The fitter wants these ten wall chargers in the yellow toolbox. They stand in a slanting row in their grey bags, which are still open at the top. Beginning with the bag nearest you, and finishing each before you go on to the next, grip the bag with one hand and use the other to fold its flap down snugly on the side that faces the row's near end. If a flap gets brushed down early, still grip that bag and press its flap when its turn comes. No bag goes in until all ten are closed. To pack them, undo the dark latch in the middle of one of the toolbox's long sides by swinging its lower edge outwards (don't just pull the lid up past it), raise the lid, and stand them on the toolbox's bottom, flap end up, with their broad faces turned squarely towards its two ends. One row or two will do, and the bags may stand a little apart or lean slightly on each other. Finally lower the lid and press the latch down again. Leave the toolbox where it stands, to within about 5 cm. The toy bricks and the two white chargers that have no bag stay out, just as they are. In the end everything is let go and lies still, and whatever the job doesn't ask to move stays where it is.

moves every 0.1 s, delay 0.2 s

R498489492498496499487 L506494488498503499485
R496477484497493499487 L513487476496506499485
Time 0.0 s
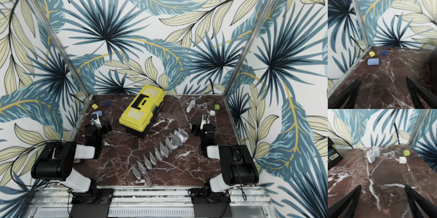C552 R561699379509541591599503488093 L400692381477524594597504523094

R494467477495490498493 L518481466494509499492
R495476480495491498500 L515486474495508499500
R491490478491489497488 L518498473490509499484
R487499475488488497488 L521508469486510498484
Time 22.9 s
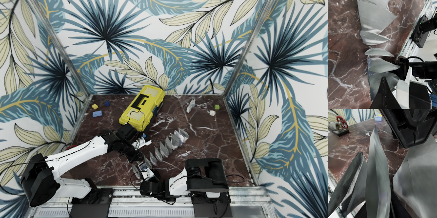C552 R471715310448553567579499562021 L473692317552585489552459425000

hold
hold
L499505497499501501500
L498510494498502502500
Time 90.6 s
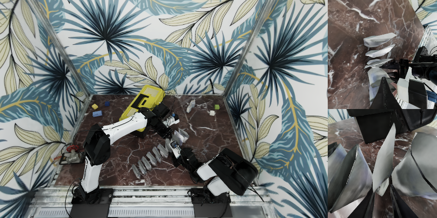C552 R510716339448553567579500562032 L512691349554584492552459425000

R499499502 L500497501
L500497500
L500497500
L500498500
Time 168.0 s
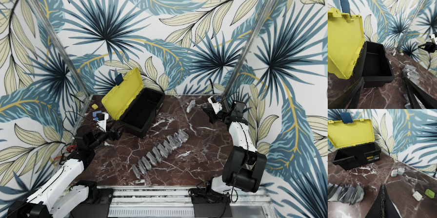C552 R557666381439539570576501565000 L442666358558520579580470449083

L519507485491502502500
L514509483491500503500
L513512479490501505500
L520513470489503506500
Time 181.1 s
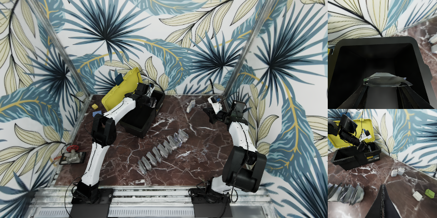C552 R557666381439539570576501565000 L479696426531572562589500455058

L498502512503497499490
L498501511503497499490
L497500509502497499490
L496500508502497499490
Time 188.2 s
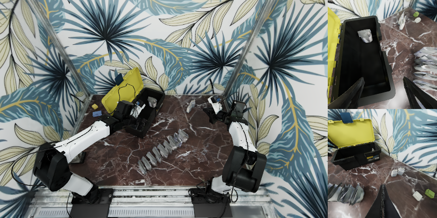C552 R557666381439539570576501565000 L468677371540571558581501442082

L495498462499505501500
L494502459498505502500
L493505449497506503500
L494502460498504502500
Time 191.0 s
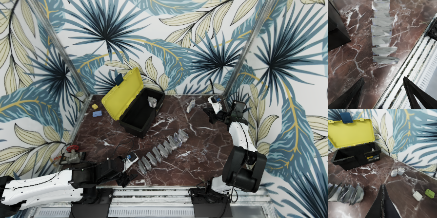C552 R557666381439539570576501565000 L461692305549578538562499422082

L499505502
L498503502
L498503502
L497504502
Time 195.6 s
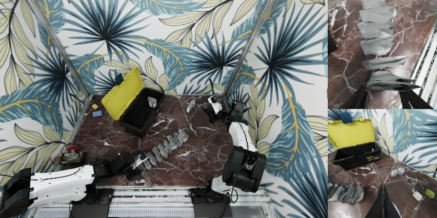C552 R557666381439539570576501565000 L470703312553578534554500416057

L479439520504501496490
L485447523502502499490
L491451527501502500490
L499459536500500501490
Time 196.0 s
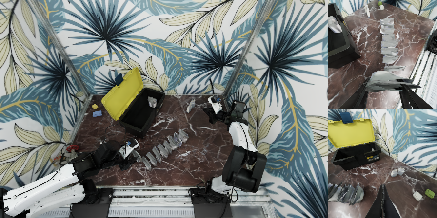C552 R557666381439539570576501565000 L464679321559567544560500420057

L504465543499499502490
L506477543499498501490
L505485540500497500490
L504490537501497500490
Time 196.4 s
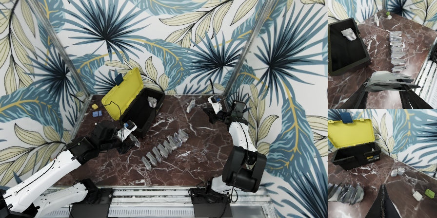C552 R557666381439539570576501565000 L464666336556568548565500424057

L505488526
L507488531503498498490
L507490535504497497490
L507491545504495497490
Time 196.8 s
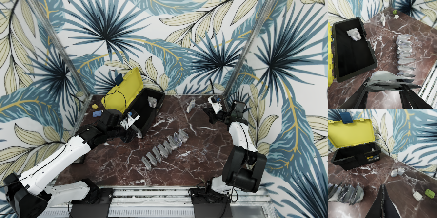C552 R557666381439539570576501565000 L465665348551570549569500428057

L506491537504496497490
L507490537504496497490
L506488540505495497490
L507489548505494497490
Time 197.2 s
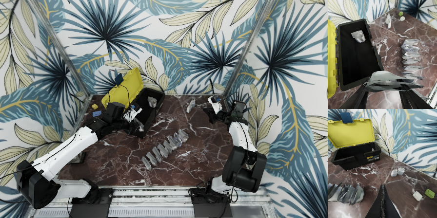C552 R557666381439539570576501565000 L466666359549571551573500431057

L505491539504494497490
L504492538504494498490
L503491540504493498490
L503490549504492498490
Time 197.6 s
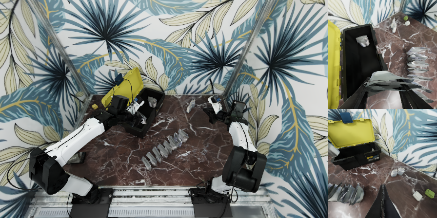C552 R557666381439539570576501565000 L468666371547570554575500434057

L502492540504492498490
L502494539503492498490
L502494540503492498490
L502492549503491498490
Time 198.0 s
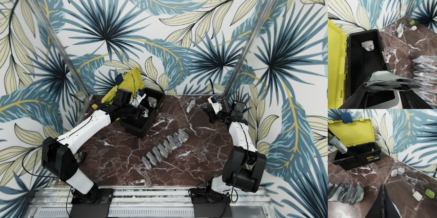C552 R557666381439539570576501565000 L470666383544569558580500440057

L500496539503492499490
L500497537502492499490
L500498538501492499490
L501496546502491499490
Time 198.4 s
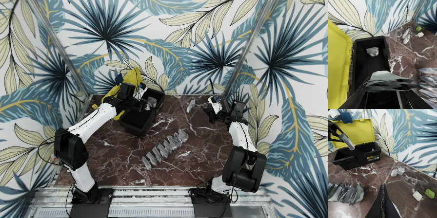C552 R557666381439539570576501565000 L472666395541567562583500445057

L498500535501492500490
L498509532498492501490
L499514533497492501490
L499514535497492501490
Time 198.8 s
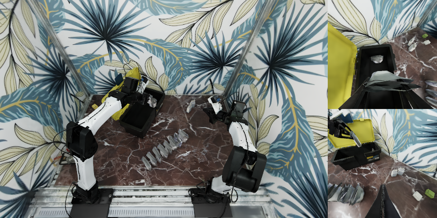C552 R557666381439539570576501565000 L474665408538565566587500450057

L497528527494493503490
L496539518492494504490
L497542512491496504490
L497545509491497504490
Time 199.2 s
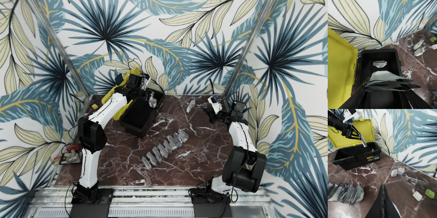C552 R557666381439539570576501565000 L475669419534567566589500455057

L497543507492497504490
L497538505493498503490
L498532505494498503490
L498520504497498502490
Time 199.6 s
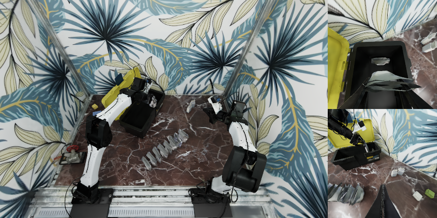C552 R557666381439539570576501565000 L476683421530574561590499456057

L498516505498498501490
L498514505
L498517505
L499518506499498501490
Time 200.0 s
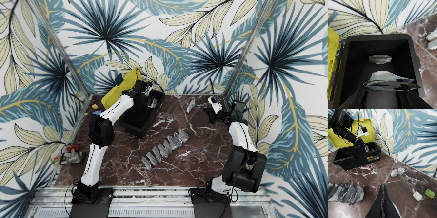C552 R557666381439539570576501565000 L476690422529577558590499456057

L499517506
L499517506
L499516506499498501490
L499515506
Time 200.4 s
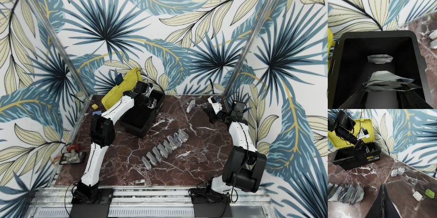C552 R557666381439539570576501565000 L476694422528577557590499456057

L499513506
L498507506
L498502506
L499500506
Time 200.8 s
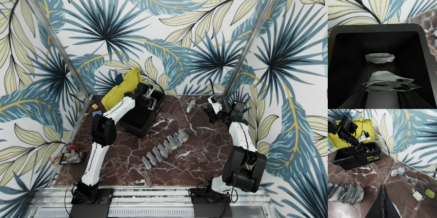C552 R557666381439539570576501565000 L476698422527579555590499456057

L498500506
L498500506
L498501505
L499501503
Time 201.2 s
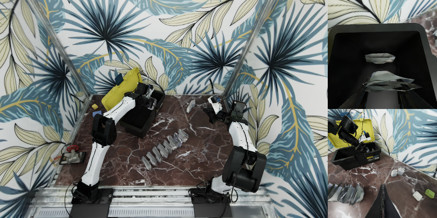C552 R557666381439539570576501565000 L476697423527578556590499457057

L499502501
hold
hold
hold
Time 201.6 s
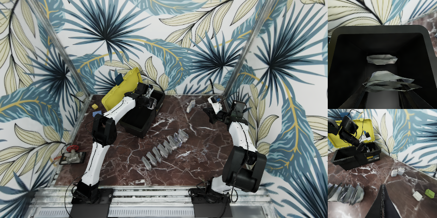C552 R557666381439539570576501565000 L476698424526578557591500458057

L502505504
L504510508
L504510507
L502513504
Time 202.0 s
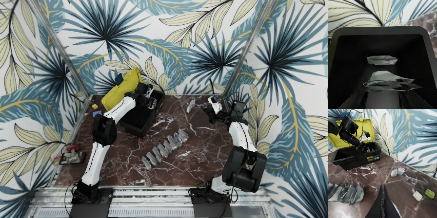C552 R557666381439539570576501565000 L476698425527577557591500458057

L502511502
L502508503
L502506502
L501507501
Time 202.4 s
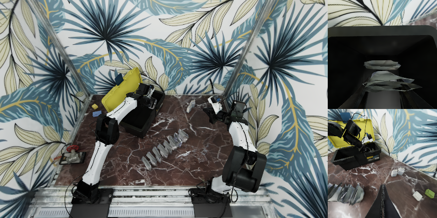C552 R557666381439539570576501565000 L478701427527577558591500458057

L501507501
L501508500
L501508499
L501507500
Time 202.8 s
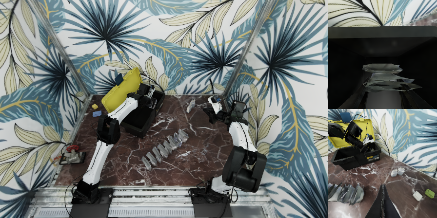C552 R557666381439539570576501565000 L478703429527577558591500458057

L500505499
L500503498
L500503497
L500503497
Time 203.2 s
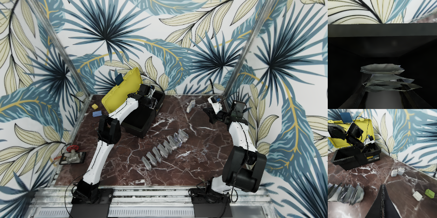C552 R557666381439539570576501565000 L479704430527577558591500458057

L500503497
L499502497
L500503497
L500502498
L500502498
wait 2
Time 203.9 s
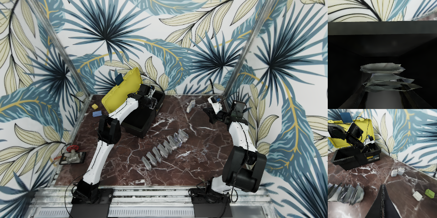C552 R557666381439539570576501565000 L478705429527578557591500458057

hold
L501500500500500500518
L501500500500500500518
L501500500500500500514
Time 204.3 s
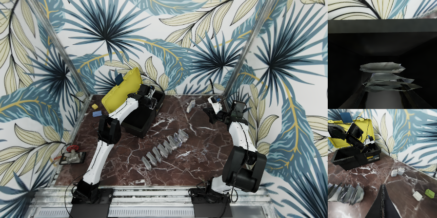C552 R557666381439539570576501565000 L478705429526578557591500458059

hold
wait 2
L498484497
L497466495
L496446490503500499505
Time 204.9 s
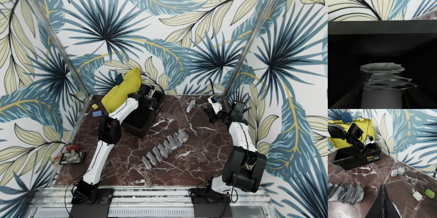C552 R557666381439539570576501565000 L478705429526578557591500458073

L494435486505500498505
L491432475506501498507
L491422470509501496505
L493431463509503496500
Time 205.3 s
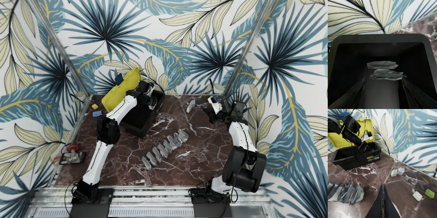C552 R557666381439539570576501565000 L477696427526578557591500458079

L496443462510504496500
L498461465508505497500
L502475463506506498500
L506481461505508499500
